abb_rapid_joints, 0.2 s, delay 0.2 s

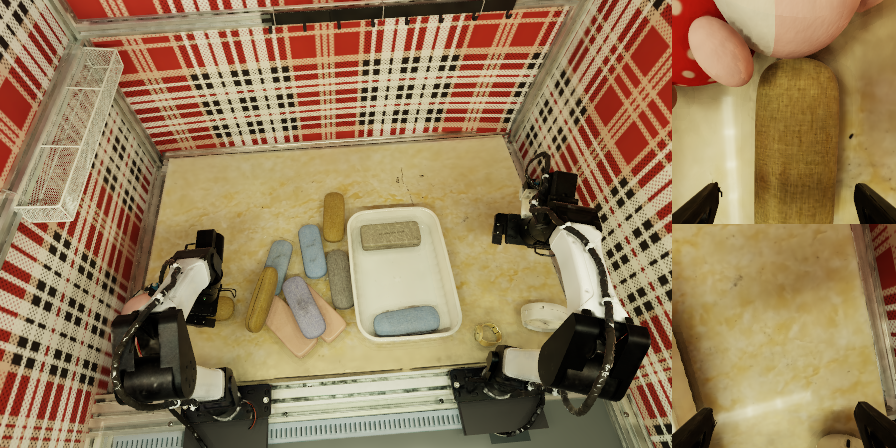R joints -18 77 64 -54 -1 -5, 297 -390 167, 39 -9 -92, -22 -98 0, 92. L joints 2 84 46 -52 -22 -87, 220 374 57, -2 37 -93, 100 -3 -4, 89. Camera -115 46 977, 51 -2 -86, -7 -100 -2
T_ROB_R: MoveAbsJ [-17.6,76.7,63.9,-53.8,-1.5,-4.7], vmax, fine, tool0;
T_ROB_R: g_MoveTo 92.0;
T_ROB_L: MoveAbsJ [1.7,84.3,46.1,-52.4,-22.2,-86.7], vmax, fine, tool0;
T_ROB_L: g_MoveTo 89.3;

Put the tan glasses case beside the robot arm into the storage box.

T_ROB_L: MoveAbsJ [1.9,87.1,41.1,-42.5,-22.2,-85.6], vmax, fine, tool0;
T_ROB_L: g_MoveTo 73.9;
